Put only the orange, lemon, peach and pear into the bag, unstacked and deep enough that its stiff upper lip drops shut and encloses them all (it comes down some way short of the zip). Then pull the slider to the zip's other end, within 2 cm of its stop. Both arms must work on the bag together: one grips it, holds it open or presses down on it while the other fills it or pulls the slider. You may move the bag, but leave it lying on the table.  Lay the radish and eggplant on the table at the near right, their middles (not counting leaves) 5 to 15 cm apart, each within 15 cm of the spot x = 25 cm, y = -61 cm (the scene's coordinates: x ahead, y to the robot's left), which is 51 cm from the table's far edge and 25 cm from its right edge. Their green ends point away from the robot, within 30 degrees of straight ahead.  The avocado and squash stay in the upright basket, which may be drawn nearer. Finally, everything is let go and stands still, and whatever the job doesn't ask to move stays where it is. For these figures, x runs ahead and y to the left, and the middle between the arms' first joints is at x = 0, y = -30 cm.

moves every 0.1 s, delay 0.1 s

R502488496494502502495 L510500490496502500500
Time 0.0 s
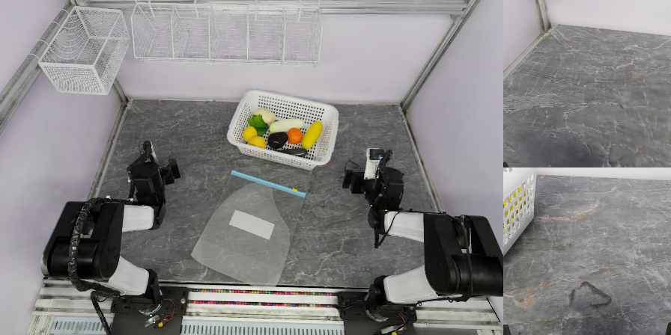C558 R589690368503542591600497498095 L423685372474534590596505526096

R505476491488503504495 L519500480492504500500
R500468494485505505489 L528499470488506500500
R494469497483506506492 L530500465486506499500
R489490494478506507495 L527508462483505500500
R482507492474506507492 L526516459480504500500
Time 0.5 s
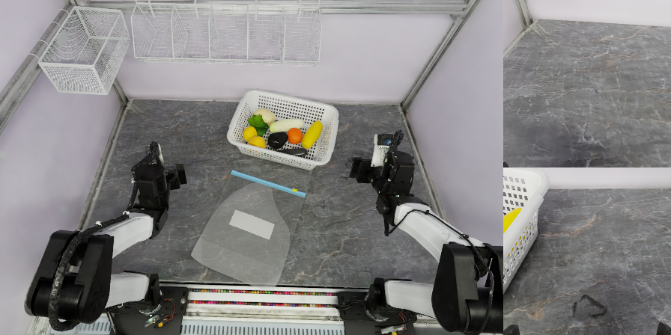C558 R589676369504549587600501495084 L433681365482540590598506517096

R478508495475507506492 L525519457478504501500
R474505500477508506495 L525517457478504501500
R483506499482507504500 L515512468483501501500
R484504499483508503492 L515507470485500501500
R482502501483508503493 L517504468485501501500
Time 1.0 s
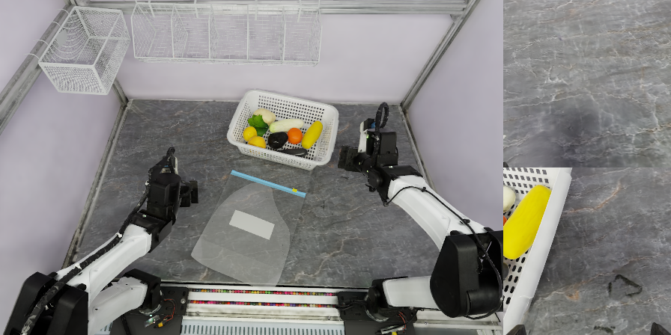C558 R579676371501569572599508491075 L444685351490558581599509505096

R474497506482508504500 L524501464484503501500
R480498503486506503500 L514499472488501501500
R486501503485507503492 L513501471487500502500
R489503504483508503492 L514503467486500502500
R485500511482508503495 L521501463485502502500
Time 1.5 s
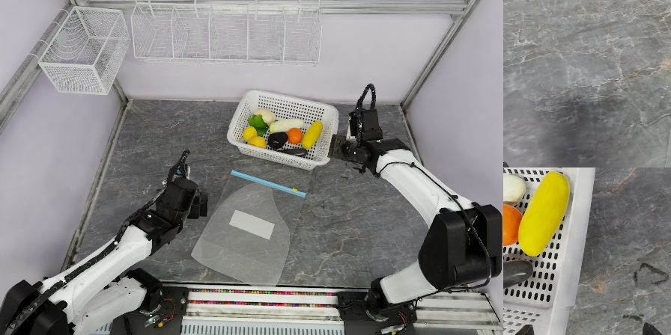C558 R570674375501580560598511484065 L454686340496571571599509496096

R487500506486506503500 L513499472489500502500
R492503504485505503493 L510502471489499503500
R497505505483505503493 L512505468487499504500
R496503514482505504500 L519505464485502503500
R498505508485504503500 L511502473489500503500
